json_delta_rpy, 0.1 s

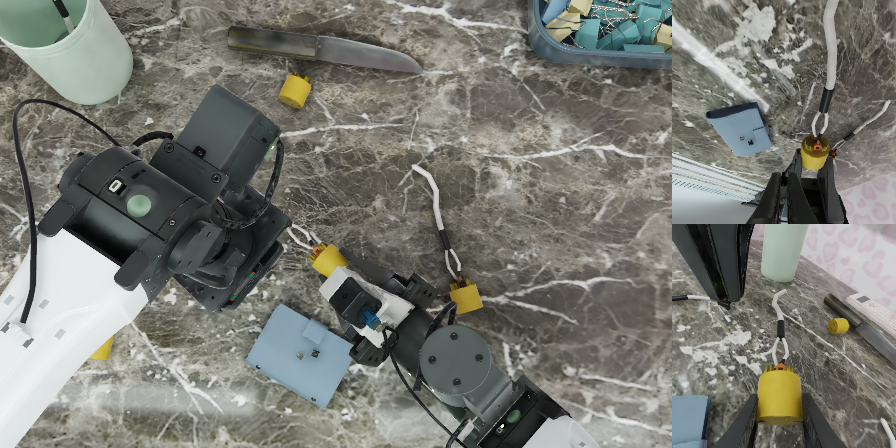R 285 -16 89, 65 66 -37, 75 -64 18, 31. L 291 58 141, -6 -30 -95, 76 -63 15, 8. Camera 225 4 768, 16 -2 -99, -1 -100 2

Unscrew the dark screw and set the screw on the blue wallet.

{"right": {"position": {"x": 4.0, "y": -5.0, "z": 3.1}, "rotation": {"roll": 1.5, "pitch": 2.4, "yaw": 2.7}, "grip": 0.00}, "left": {"position": {"x": -10.5, "y": -1.6, "z": -2.3}, "rotation": {"roll": 1.6, "pitch": -1.4, "yaw": -4.6}, "grip": 0.01}}
